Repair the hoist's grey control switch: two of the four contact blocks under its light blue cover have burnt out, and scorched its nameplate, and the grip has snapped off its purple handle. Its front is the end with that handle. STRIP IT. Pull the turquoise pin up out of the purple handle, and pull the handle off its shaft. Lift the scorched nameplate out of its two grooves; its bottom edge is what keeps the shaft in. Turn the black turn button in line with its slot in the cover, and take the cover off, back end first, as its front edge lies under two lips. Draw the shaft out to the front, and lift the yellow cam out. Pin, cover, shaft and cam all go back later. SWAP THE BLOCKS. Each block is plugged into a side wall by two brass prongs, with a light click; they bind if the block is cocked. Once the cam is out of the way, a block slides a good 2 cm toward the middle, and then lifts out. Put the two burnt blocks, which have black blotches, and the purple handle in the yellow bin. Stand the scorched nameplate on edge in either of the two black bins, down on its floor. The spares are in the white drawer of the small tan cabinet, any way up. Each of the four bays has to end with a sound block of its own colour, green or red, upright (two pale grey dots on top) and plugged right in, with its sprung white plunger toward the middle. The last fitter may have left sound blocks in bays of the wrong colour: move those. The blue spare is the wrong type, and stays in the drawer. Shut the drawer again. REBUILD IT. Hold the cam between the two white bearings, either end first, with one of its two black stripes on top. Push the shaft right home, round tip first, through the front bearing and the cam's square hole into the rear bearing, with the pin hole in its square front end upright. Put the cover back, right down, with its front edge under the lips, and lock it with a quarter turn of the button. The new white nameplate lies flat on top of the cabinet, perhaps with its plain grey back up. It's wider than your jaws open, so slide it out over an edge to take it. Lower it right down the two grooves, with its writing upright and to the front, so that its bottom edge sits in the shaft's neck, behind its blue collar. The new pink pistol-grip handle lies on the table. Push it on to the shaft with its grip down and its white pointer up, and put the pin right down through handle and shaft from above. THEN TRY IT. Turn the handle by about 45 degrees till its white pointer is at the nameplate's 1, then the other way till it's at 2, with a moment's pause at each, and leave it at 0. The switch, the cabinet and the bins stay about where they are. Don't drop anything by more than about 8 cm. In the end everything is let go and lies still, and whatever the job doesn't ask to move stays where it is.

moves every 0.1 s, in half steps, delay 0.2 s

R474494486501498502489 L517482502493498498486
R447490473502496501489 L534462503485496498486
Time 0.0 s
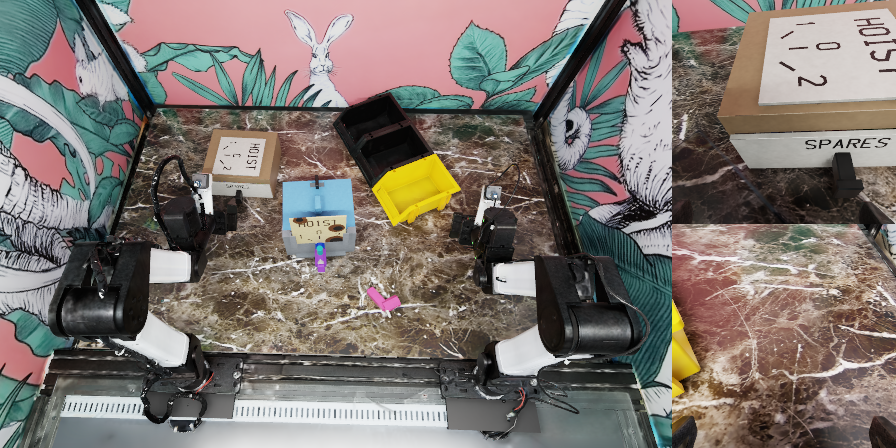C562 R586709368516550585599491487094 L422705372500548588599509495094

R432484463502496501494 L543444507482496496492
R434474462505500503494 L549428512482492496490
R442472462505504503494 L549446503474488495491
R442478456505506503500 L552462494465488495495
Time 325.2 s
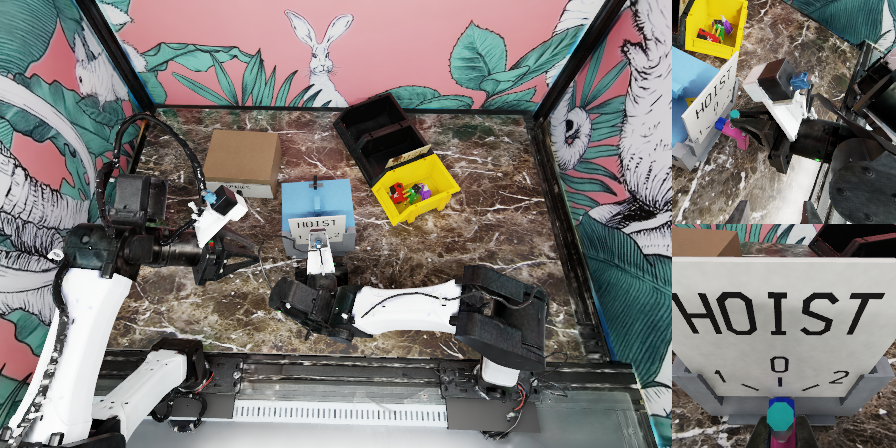C562 R490692336490541591599500511012 L465656316581557516540469414029

R500520500
R500526500
R500526500
R499524498
R501522498498498499490
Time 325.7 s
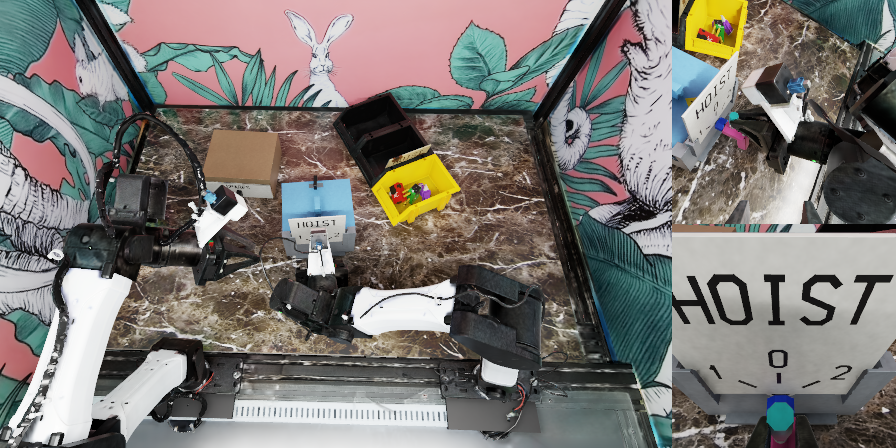C562 R490694336490541591599500511012 L465656316581557516540469414029

R501520498
R501514498
R501510498
R500504500
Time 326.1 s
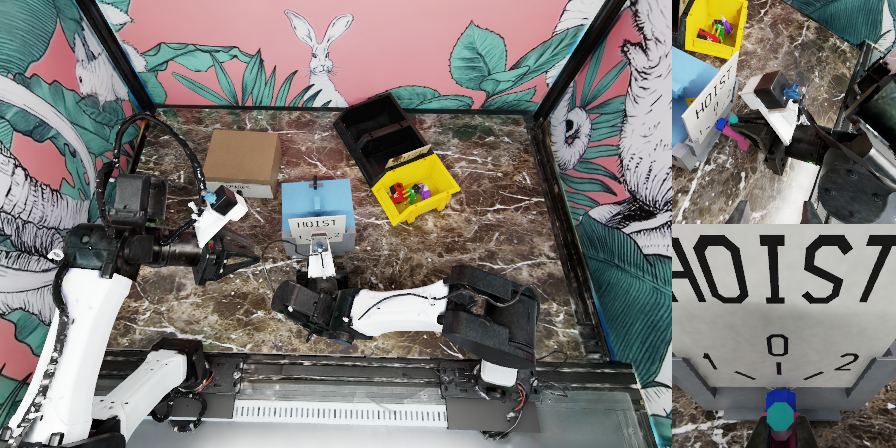C562 R490697336490541591599501511012 L465656316581557516540469414029

R500498500502500499490
hold
hold
hold
hold
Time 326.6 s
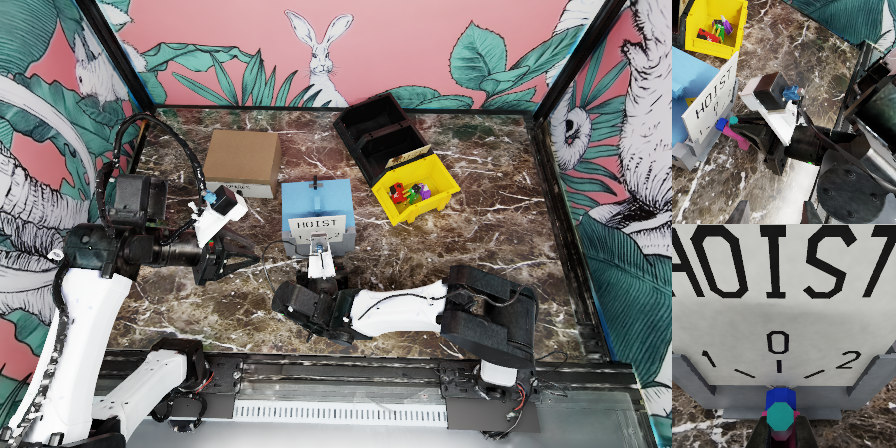C562 R490698336489541591599501511013 L465656316581557516540469414029

hold
hold
R500498500500500500517
R500498500500500500517
R500498500500500500514
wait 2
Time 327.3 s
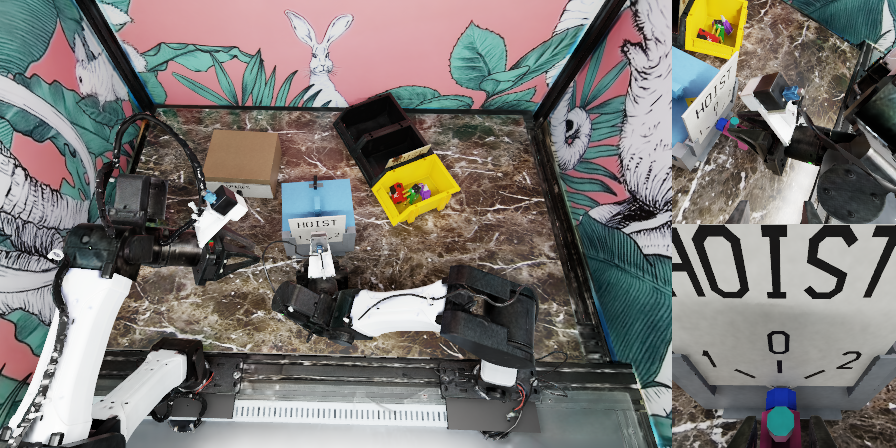C562 R490698336489541591599501511027 L465656316581557516540469414029

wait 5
R503486472
R506476445
R509468435
R506488455509504504510
R505510488516508506510
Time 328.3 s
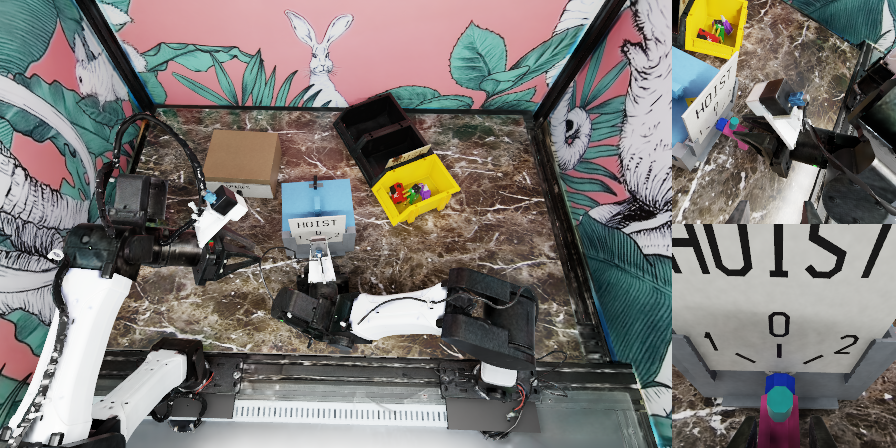C562 R491698331489542590599498513028 L465656316581557516540469414029

R504528507518510505505
R503534518516506504500
R499524527511504503500
R492502531510502508500
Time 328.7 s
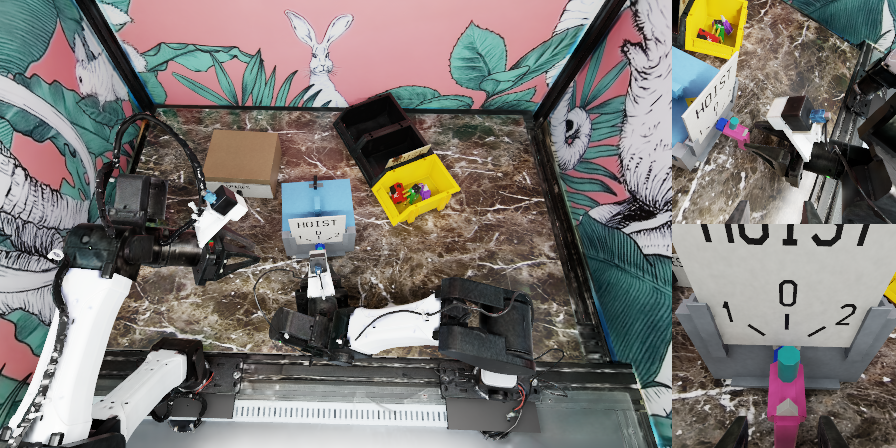C562 R490701327489538592599499513037 L465656316581557516540469414029

R491494529508504508500
R496498522505502505500
R501506518
R503508520
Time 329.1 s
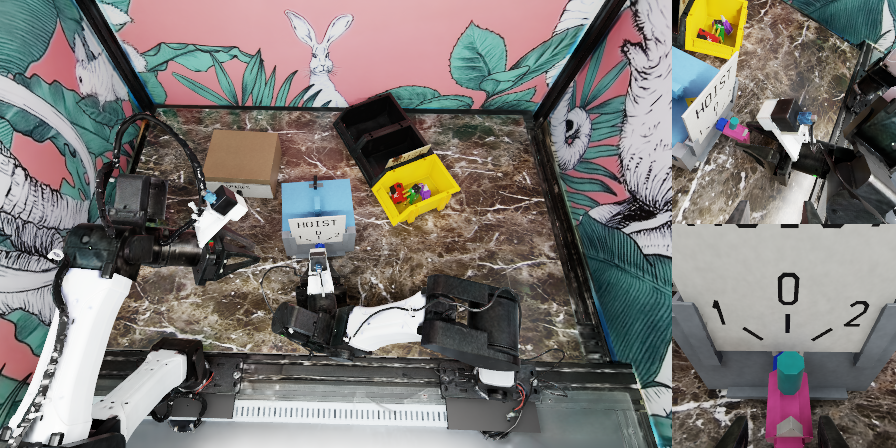C562 R489702331488535593599501512037 L465656316581557516540469414029

R502510516
R502512514
R502514514499500498500
R503514512
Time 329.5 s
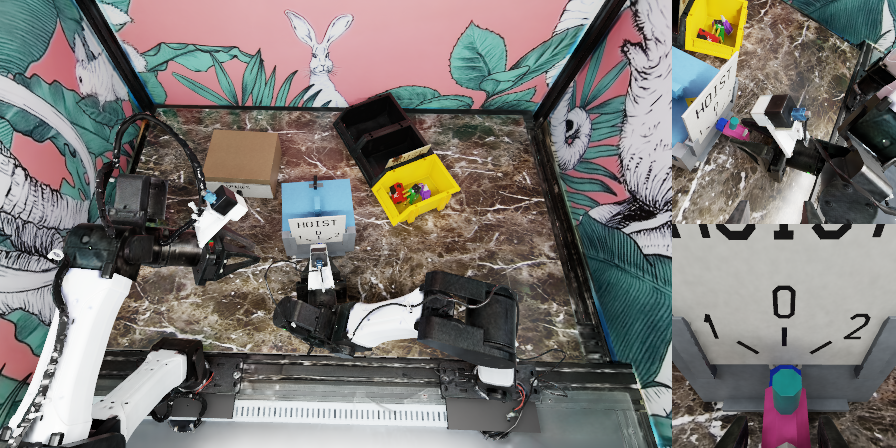C562 R490702334489533594599501511037 L465656316581557516540469414029

R502514508
R499512502
R498510501
R498512501
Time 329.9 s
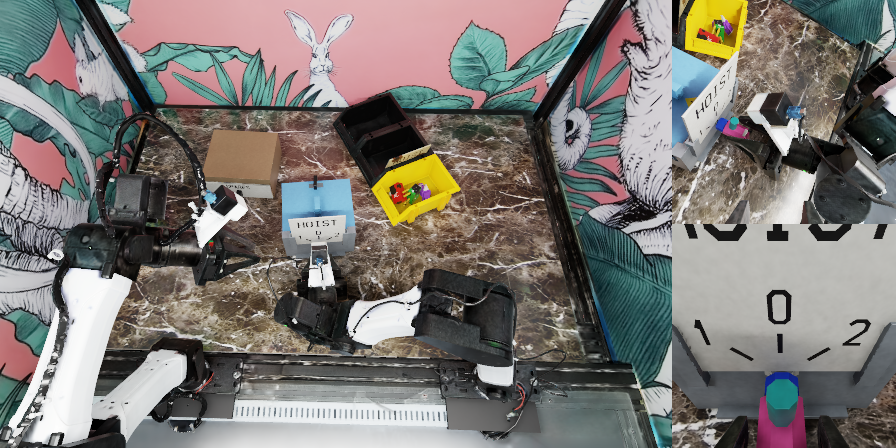C562 R490703335490533594599500510037 L465656316581557516540469414029

R498510501
R500510500
R500508500498500499463
R500504500498500501463
R500502500500500500476
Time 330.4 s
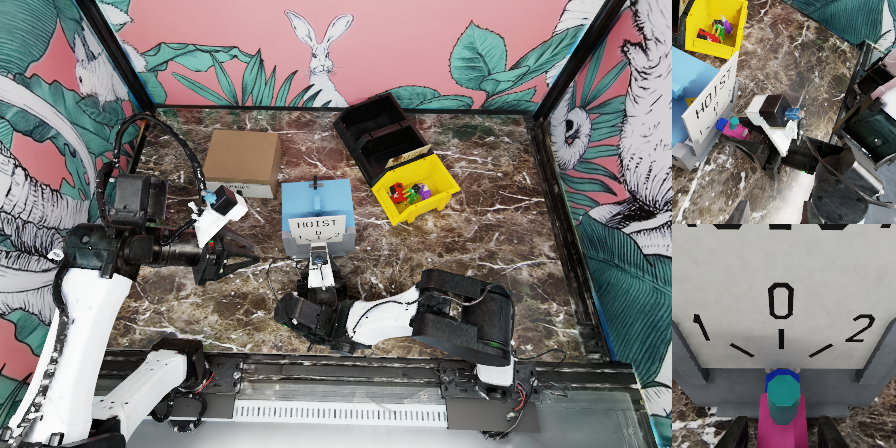C562 R490704335490533594599500511031 L465656316581557516540469414029

R500502500500500500476
R500502500500500500476
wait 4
R500500500500500485490
R500498500502500468490
R499498498504500455490
R499498498504500445490
R501498498503500443490
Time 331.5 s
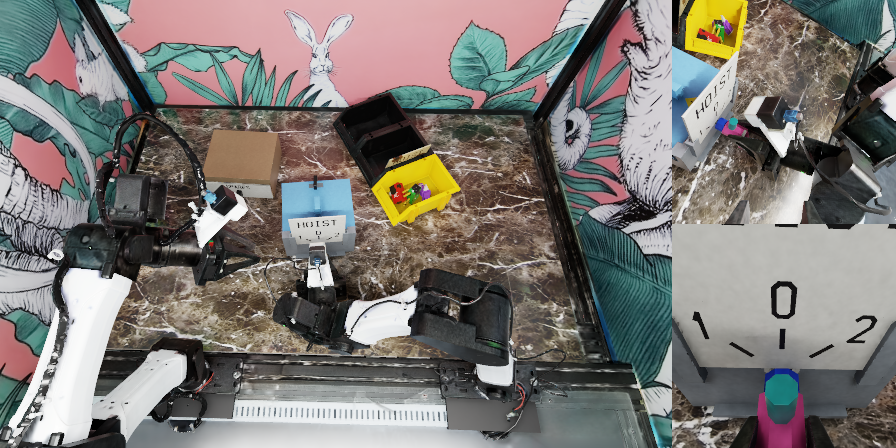C562 R490704335492533594599495510025 L465656316581557516540469414029

R501498498503500441490
R501498496503498441490
R499498496503498441490
R499498496503498441490
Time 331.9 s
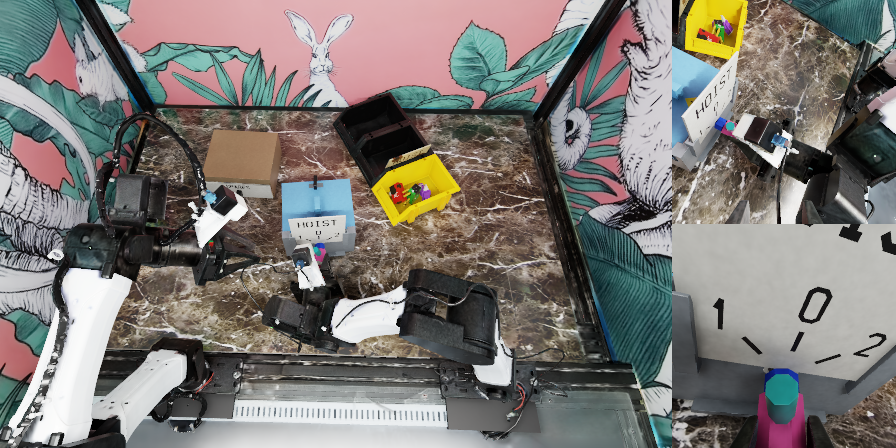C562 R490704335501531595595470509025 L465656316581557516540469414029

R499498496503498441490
R499498496503498441490
R499496496501498442490
R499496496501498456490
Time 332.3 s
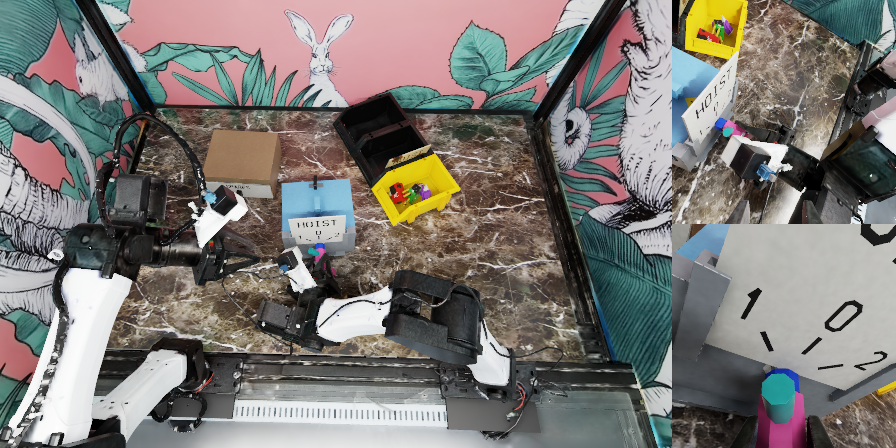C562 R490704335510526596582443507025 L465656316581557516540469414029

R499496496499498473490
R499498496498498486490
R499496496497500490490
R499496496497500490490
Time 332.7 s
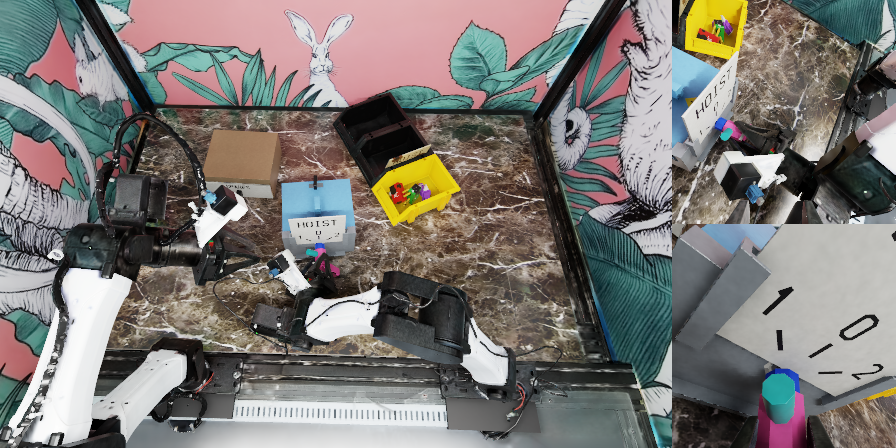C562 R490704335513524596572431507025 L465656316581557516540469414029

R499498496498500492490
R499498496
hold
hold
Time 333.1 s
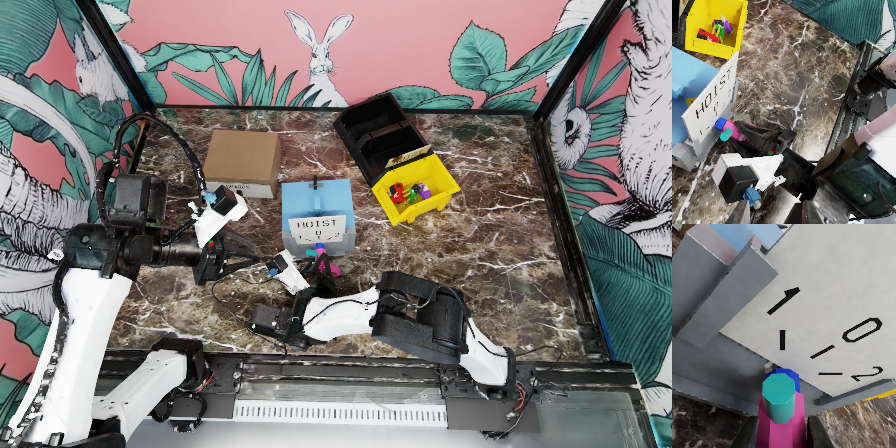C562 R490704335514524596570429508025 L465656316581557516540469414029

hold
hold
hold
R500498500500500515490
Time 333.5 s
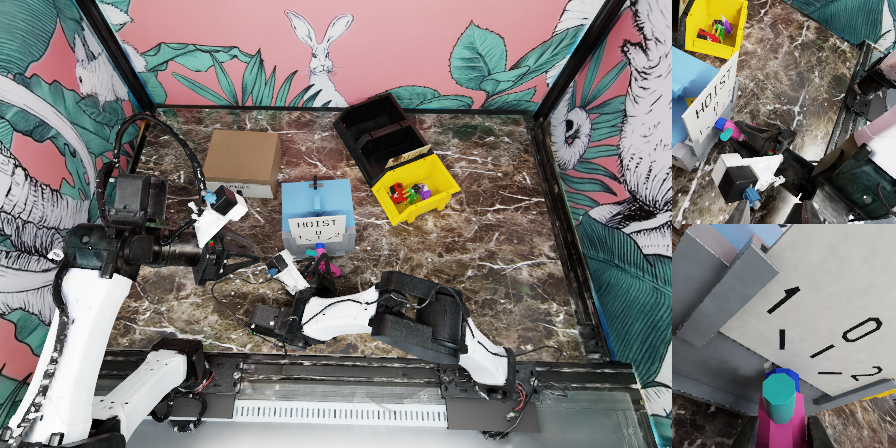C562 R490704335515524596570429508025 L465656316581557516540469414029

R500498500498500530490
R502498499498500544490
R502498499494498554490
R499498498493496558490
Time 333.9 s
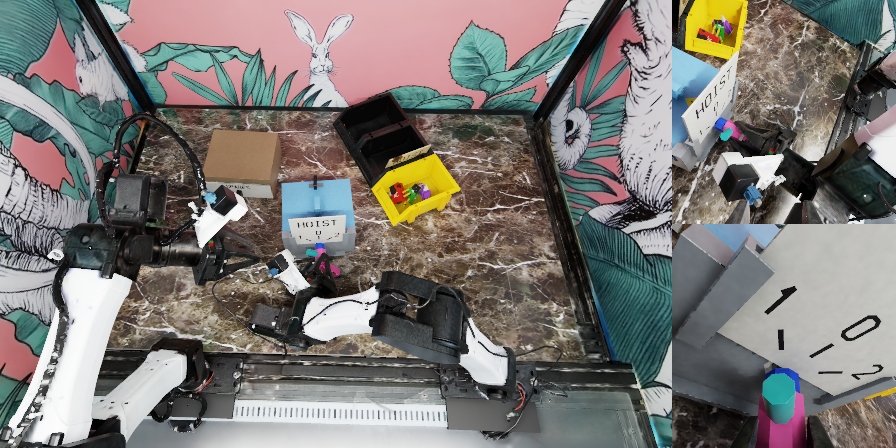C562 R490704335514524596573432507025 L465656316581557516540469414029

R498498499491496558490
R498498501493498558490
R498498501494498560490
R498500501492498560490
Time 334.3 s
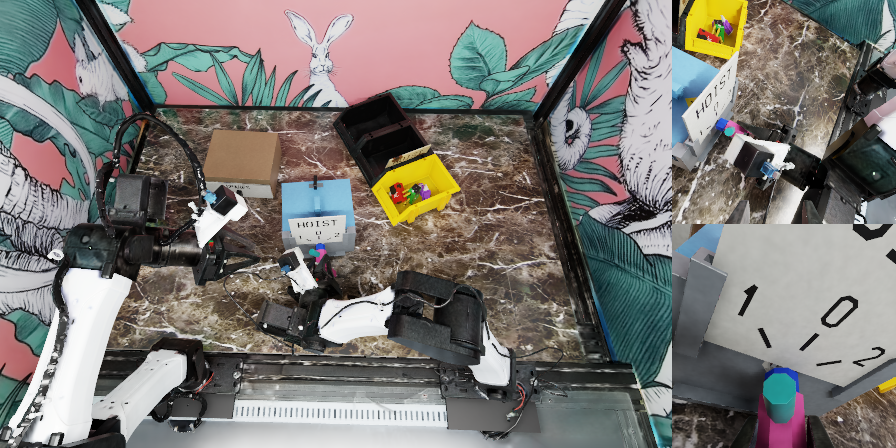C562 R490704335506529596587452509025 L465656316581557516540469414029

R498500501492498560490
R498500501492498560490
R498500501492498560490
R498500501492496560490
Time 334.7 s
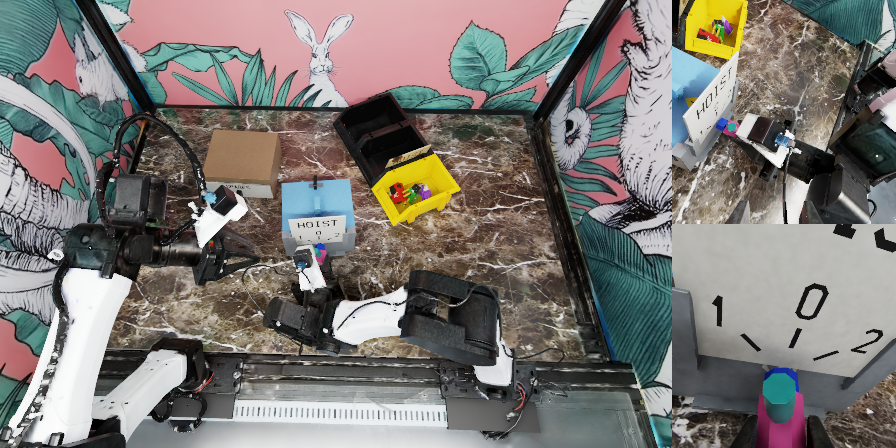C562 R490704335498531595597477509025 L465656316581557516540469414029

R498500501494496560490
R498500501494496560490
R498500501493496558490
R498502501491496558490
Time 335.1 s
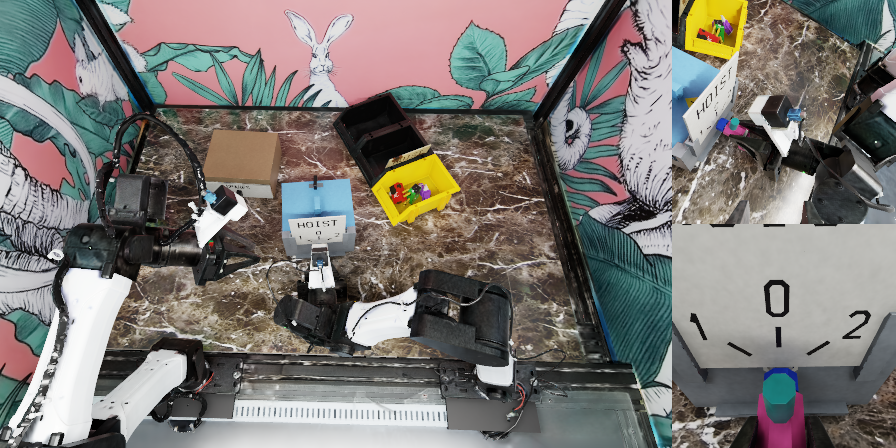C562 R490704335490532594599504509025 L465656316581557516540469414029

R500502500493496558490
R500502500494496560490
R500502500493496558490
R500502500493496558490
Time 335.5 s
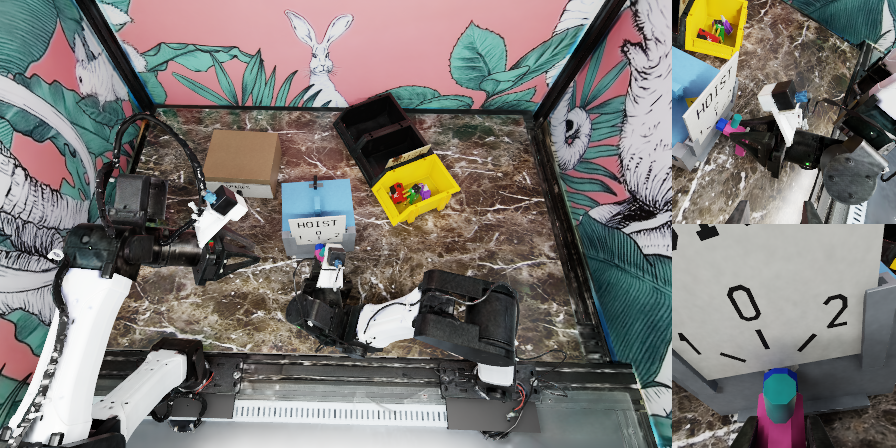C562 R490704335482530594595530509025 L465656316581557516540469414029

R500502500493494558490
R500504500493494558490
R498504501495496557490
R498504499495496543490
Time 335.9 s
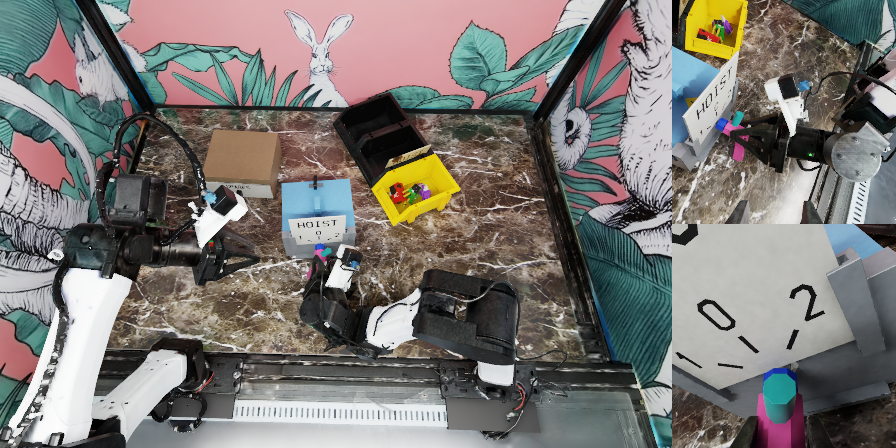C562 R491704335473526593581558508025 L465656316581557516540469414029

R500502500497496528490
R500502500498496515490
R500502500498496509490
R500502500500496506490
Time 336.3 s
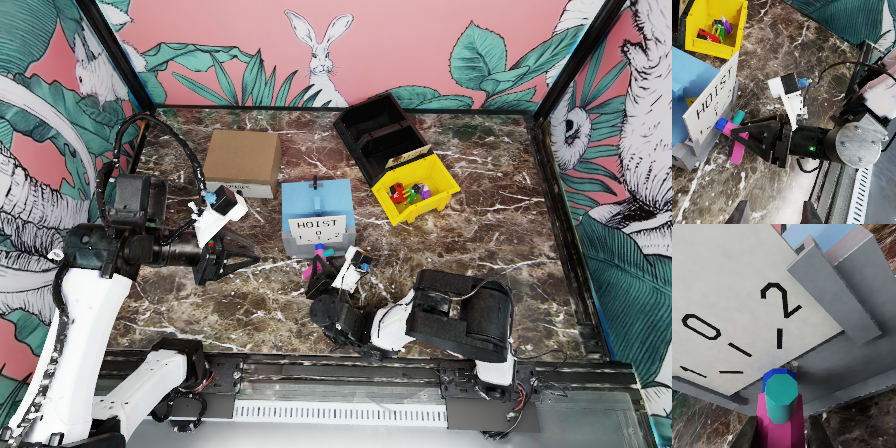C562 R491704335470523592572569507025 L465656316581557516540469414029

R502502499499496504490
R502502499499496504490
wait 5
R502502499501496487490
R502502499503496472490
R500502500503496458490
R500502500504496445490
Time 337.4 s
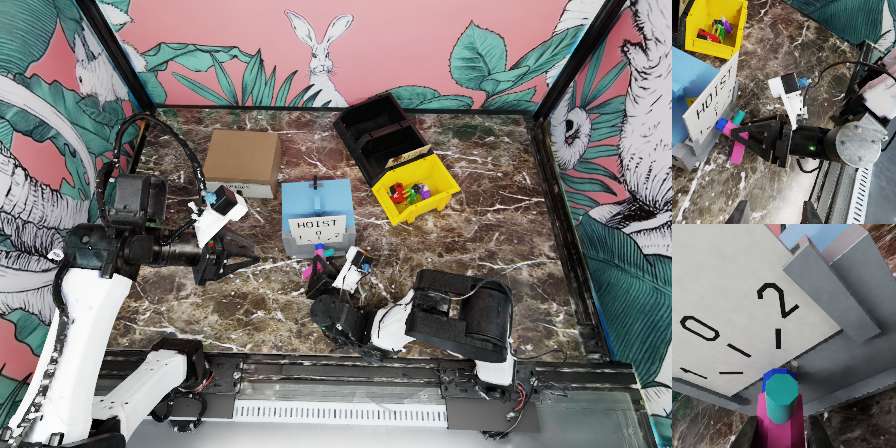C562 R491704335470523592571570506025 L465656316581557516540469414029

R500502500504496439490
R501502498504494437490
R501502498504494437490
R501502498504494437490
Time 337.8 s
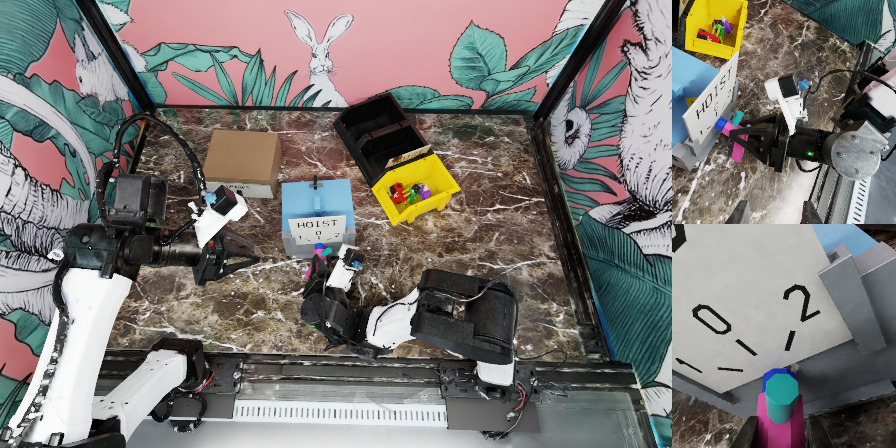C562 R490703335475527593584553507025 L465656316581557516540469414029

R501500498504496437490
R501500498504496437490
R501500498504496437490
R504500499504496439490
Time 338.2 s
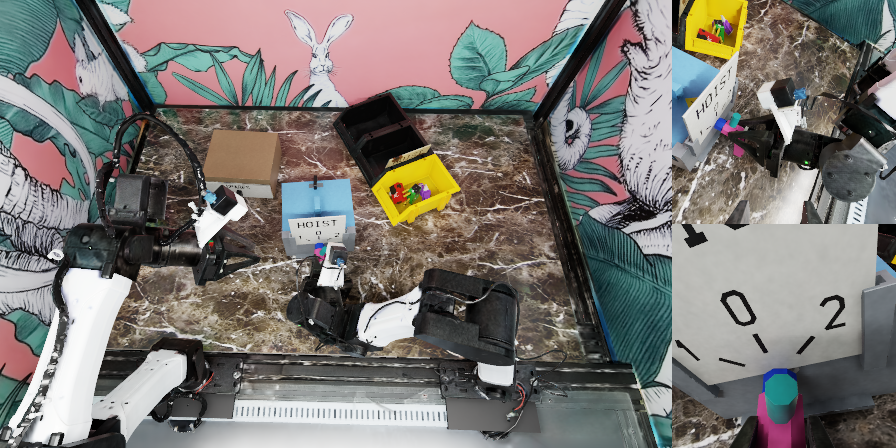C562 R490703335483531594596528508025 L465656316581557516540469414029

R504500499504498455490
R504500499503498472490
R504500499504498482490
R504500499503498489490
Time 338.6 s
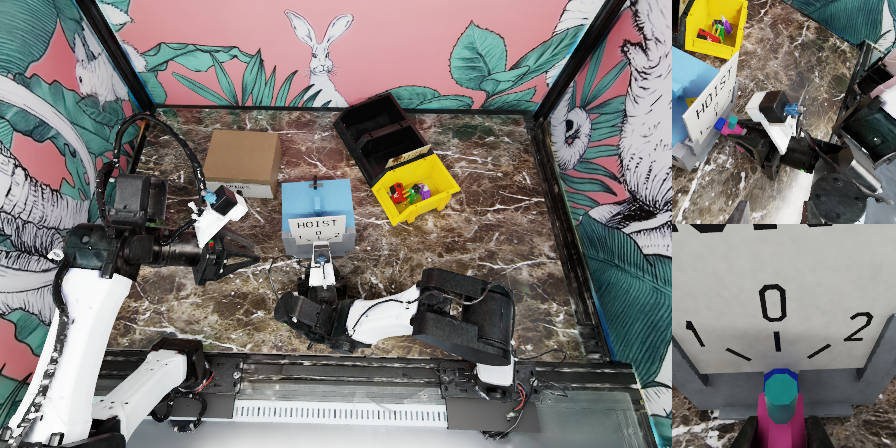C562 R490704335491534594600503509025 L465656316581557516540469414029

R504500499504498491490
R504500499502500493490
R504500499
hold
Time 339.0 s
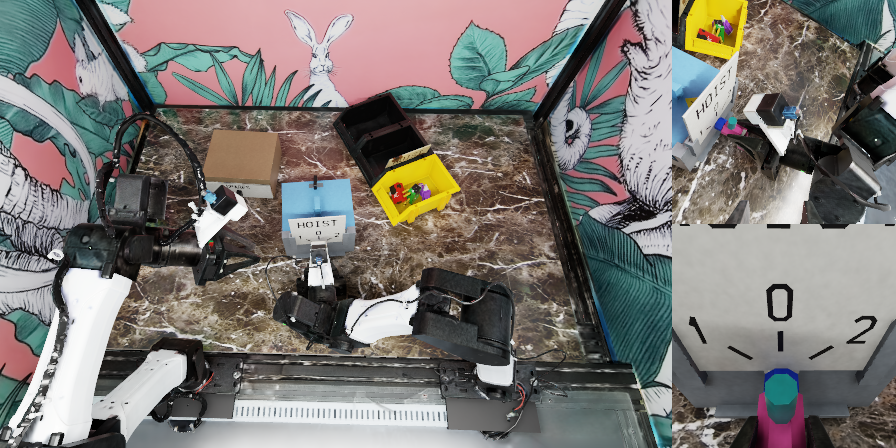C562 R490704335491534594599500510025 L465656316581557516540469414029

hold
hold
hold
hold
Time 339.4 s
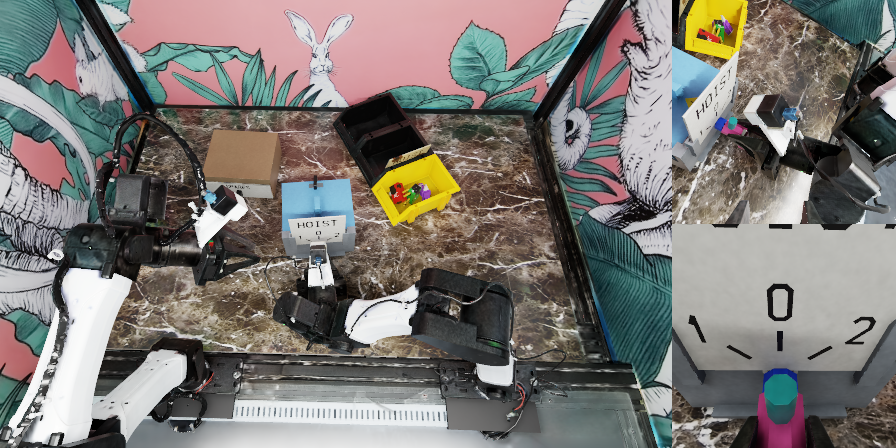C562 R490704335491533594599498510025 L465656316581557516540469414029

R501500504
R500500508
R500500508
R500500508
R500500506501500502514
R499500504501500502514
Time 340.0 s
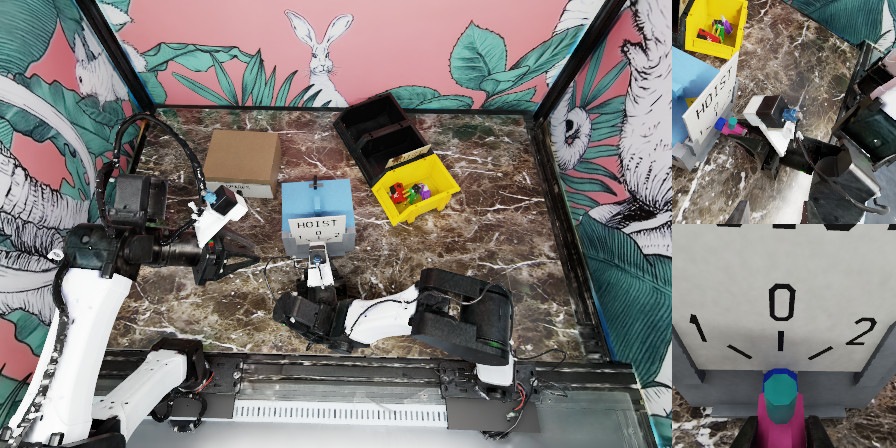C562 R490704335491533594599497510025 L465656316581557516540469414029

R499500504501500502513
R497494505
R497490505500500506500
R497490505500500508500
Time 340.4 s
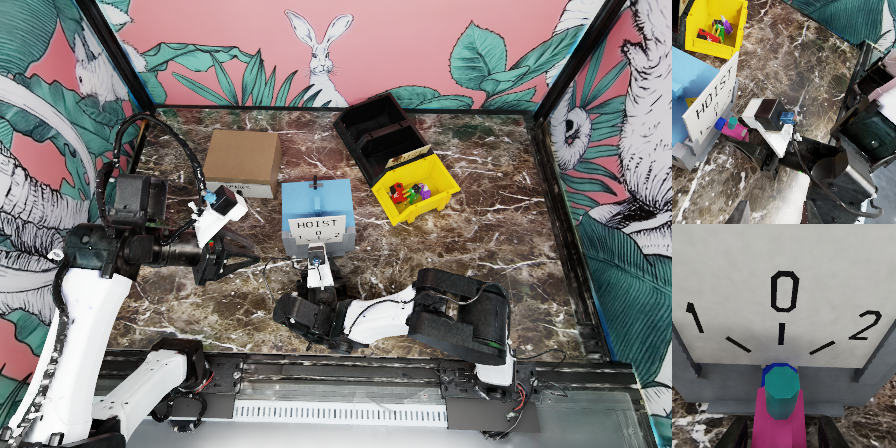C562 R490705335492534594599494511038 L465656316581557516540469414029

R497490505500500508500
R497490503500500506500
R496492501
R496492499
R498480478
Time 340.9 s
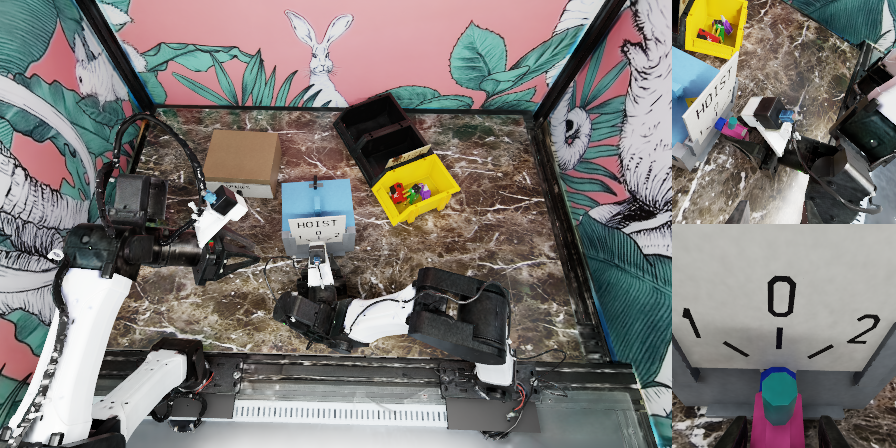C562 R491705336492533594599495510038 L465656316581557516540469414029

R499468459
R503458441
R506456430
R508466452
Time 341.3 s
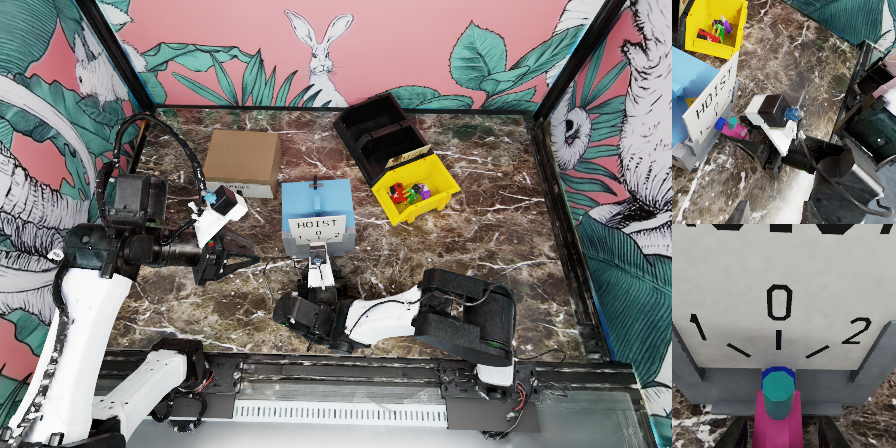C562 R490703333491534593599497511038 L465656316581557516540469414029

R513476478506506498500
R515484496507508496500
R513486501508506498500
R511486501508506498500
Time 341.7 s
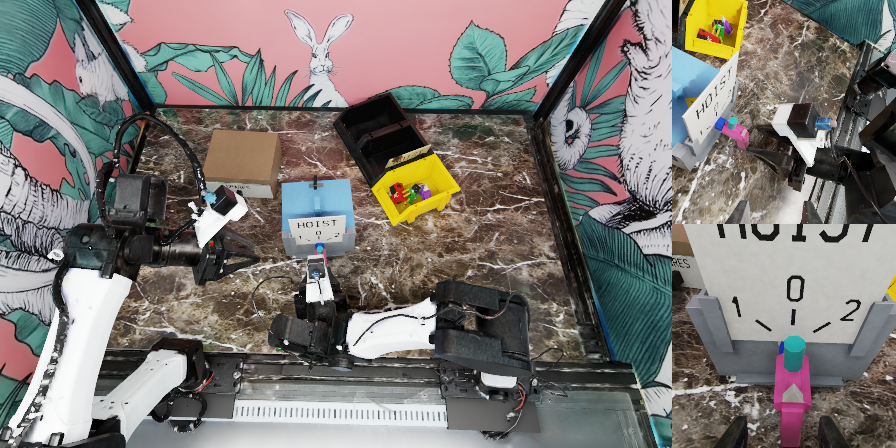C562 R490699326488536593599499513038 L465656316581557516540469414029

R509486502506506498500
R509486502506504498500
R504488501
R500490500
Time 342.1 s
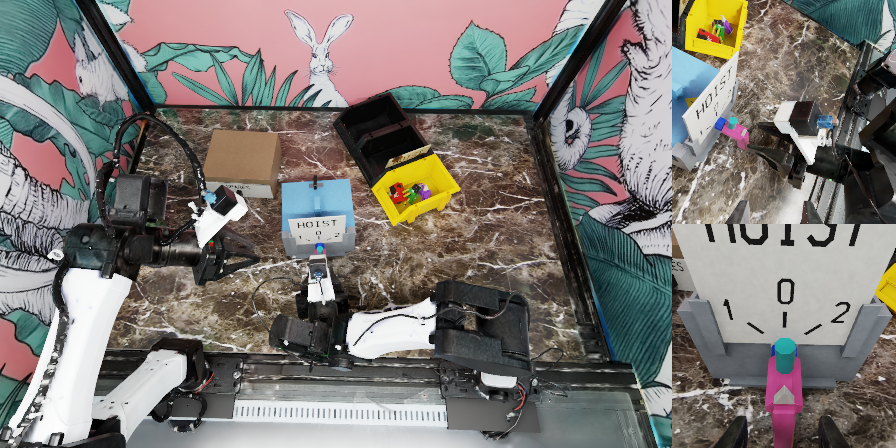C562 R491699326490535593599498511038 L465656316581557516540469414029

R498494501
hold
R496500499
R496500499
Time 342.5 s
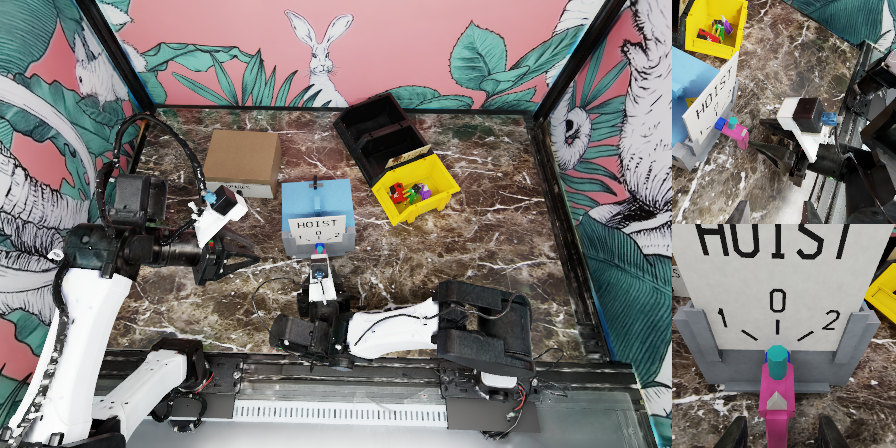C562 R492698326491533594599497510038 L465656316581557516540469414029

R496500499
hold
hold
hold
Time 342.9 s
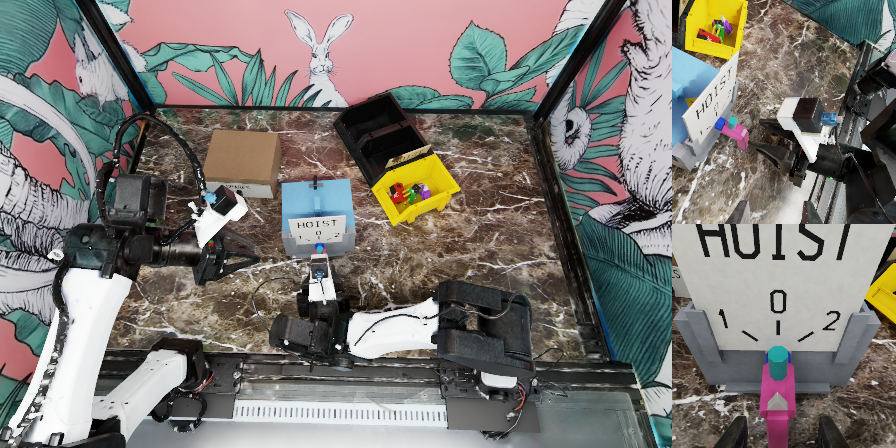C562 R492697326491533594599498510038 L465656316581557516540469414029

hold
hold
hold
hold
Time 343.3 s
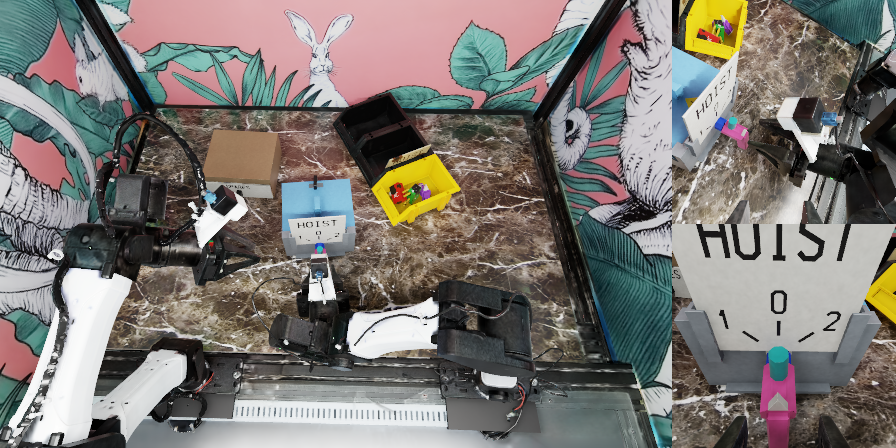C562 R491697326491533594599498510038 L465656316581557516540469414029

hold
hold
hold
hold
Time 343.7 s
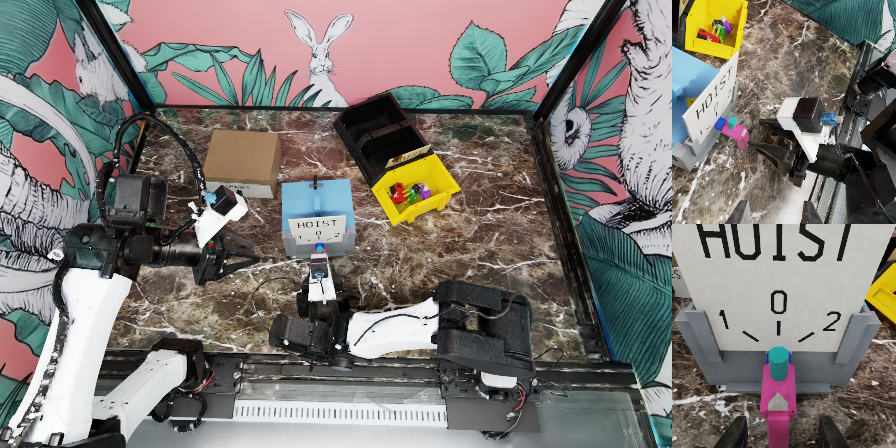C562 R491697326491533594599498510038 L465656316581557516540469414029

done
